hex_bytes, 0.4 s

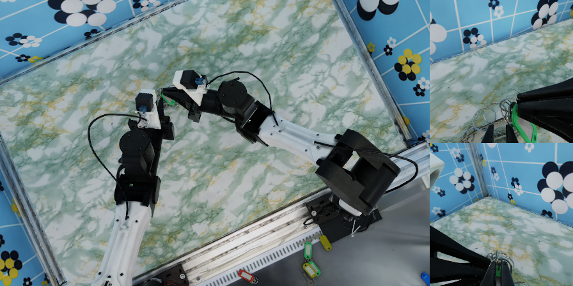R -115 655 153, -97 13 22, 24 17 95, 3. L -144 675 133, 8 43 90, 100 -1 -9, 10. Camera 815, 0 100 4, 100 0 0

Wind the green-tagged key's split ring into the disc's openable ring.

800800800800800800FFF80F8008017FE8117F9E5D
